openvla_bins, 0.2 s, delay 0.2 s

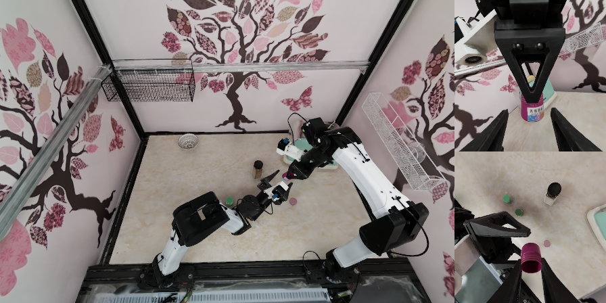R 239 83 756, -35 50 79, 63 -50 60, 29. L 215 105 779, 71 -67 21, 70 71 -11, 61. Camera 890, -1 -64 -77

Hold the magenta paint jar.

128 128 128 128 128 128 54 131 126 131 128 128 128 175
